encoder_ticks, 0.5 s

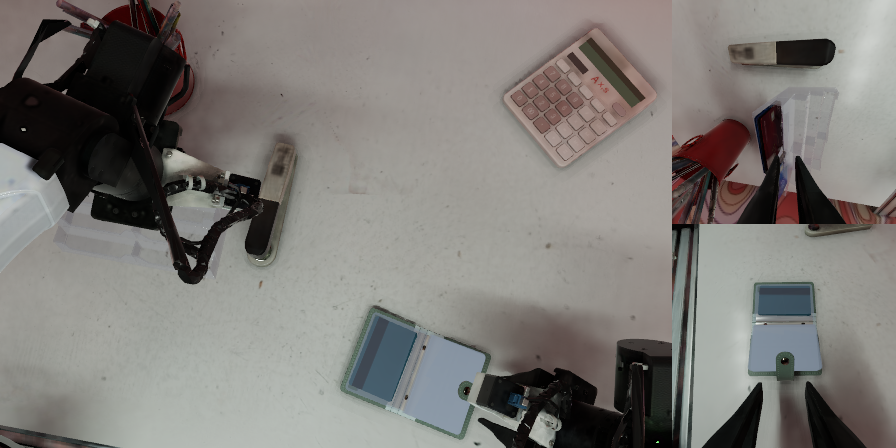R joints 9 66 22 -29 -37 -63, 173 -170 48, 13 65 -75, 98 -21 -1, 43. L joints -16 97 79 -63 -3 76, 331 221 136, 16 1 -99, -99 1 -16, 14. Camera 158 -5 817, 23 6 -97, 18 -98 -1
2155,2799,2303,1717,1623,1331,43,1866,3148,2948,1332,2011,2910,14

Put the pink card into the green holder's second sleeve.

2155,2799,2303,1717,1623,1331,44,1865,3140,2905,1395,2001,2900,14
